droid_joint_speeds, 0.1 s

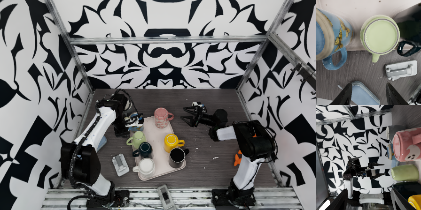R joints 11 110 44 75 -64 105, 375 -81 197, 27 96 8, -8 11 -99, 68. L joints -11 91 79 -72 2 65, 291 238 149, 6 -7 -100, -97 -25 -4, 55. Camera -119 64 893, 62 -1 -78, -1 -100 0

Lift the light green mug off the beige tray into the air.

[0.00, 0.00, 0.00, 0.00, 0.00, 0.00, 0.28, 0.02, -0.03, -0.02, 0.02, 0.01, 0.01, 0.41]
